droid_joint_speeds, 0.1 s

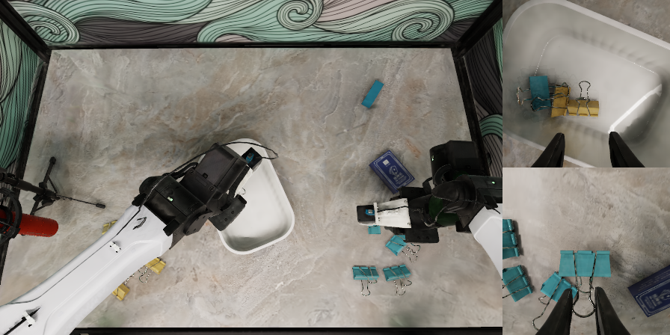R joints -4 90 62 -62 -13 -94, 264 -287 79, 1 22 -98, 100 -1 1, 19. L joints -40 101 77 -45 0 5, 310 49 100, 26 -22 -94, -70 -71 -3, 44. Camera 166 -4 753, 30 1 -95, 0 -100 -1

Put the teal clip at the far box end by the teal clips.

[0.00, 0.03, -0.06, 0.06, 0.01, -0.03, 0.99, -0.01, 0.03, 0.00, 0.06, 0.00, 0.03, 0.52]
